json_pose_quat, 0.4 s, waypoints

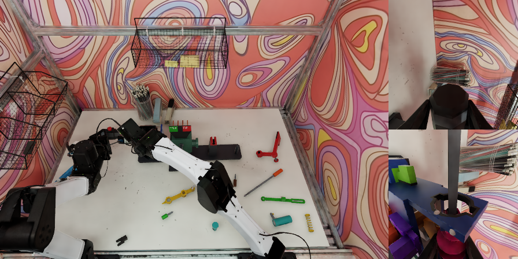R 450 116 163, 80 0 -60, 60 2 80, 31. L 438 310 162, 97 7 -23, 23 0 97, 46. Camera -129 -56 880, 64 0 -77, -1 -100 0
{"right": {"position": [0.450, 0.116, 0.163], "rotation": [0.318, 0.627, 0.639, 0.313], "gripper": 0.031}, "left": {"position": [0.438, 0.310, 0.162], "rotation": [0.419, 0.541, 0.568, 0.457], "gripper": 0.046}}

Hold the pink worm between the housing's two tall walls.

{"right": {"position": [0.449, 0.116, 0.163], "rotation": [0.317, 0.626, 0.640, 0.313], "gripper": 0.018}, "left": {"position": [0.438, 0.329, 0.163], "rotation": [0.421, 0.545, 0.564, 0.455], "gripper": 0.031}}
